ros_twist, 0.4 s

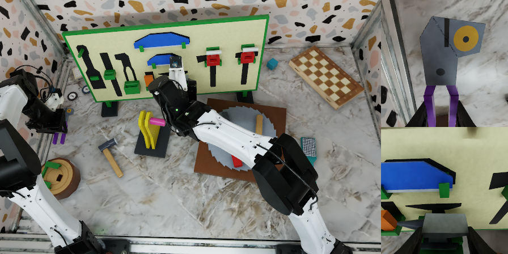R 475 69 167, 88 7 -46, 6 -100 -3, 58. L 367 475 56, 0 -1 -100, 3 -100 1, 33. Camera -13 -21 860, 44 7 -90, 3 -100 -6

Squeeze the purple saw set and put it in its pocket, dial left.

right_twist: {linear: {x: -0.001, y: -0.001, z: 0.000}, angular: {x: 0.00, y: 0.00, z: 0.00}}
right_gripper: {position: 0.047}
left_twist: {linear: {x: 0.000, y: 0.000, z: 0.000}, angular: {x: 0.00, y: 0.00, z: 0.00}}
left_gripper: {position: 0.000}
